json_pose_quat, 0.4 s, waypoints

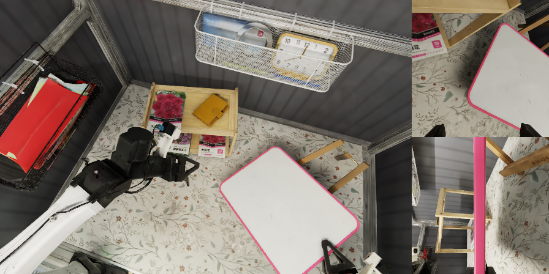R 296 -337 163, 86 48 -20, -7 -28 -96, 6. L 386 103 235, 47 -65 -60, -17 -74 66, 61. Camera 232 -1 807, 40 13 -91, 30 -95 0
{"right": {"position": [0.296, -0.337, 0.163], "rotation": [0.509, -0.705, 0.320, -0.377], "gripper": 0.006}, "left": {"position": [0.386, 0.103, 0.235], "rotation": [0.364, 0.894, 0.009, 0.260], "gripper": 0.061}}

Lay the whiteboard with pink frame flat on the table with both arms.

{"right": {"position": [0.297, -0.337, 0.165], "rotation": [0.510, -0.705, 0.316, -0.377], "gripper": 0.000}, "left": {"rotation": [0.363, 0.895, 0.009, 0.260], "gripper": 0.060}}
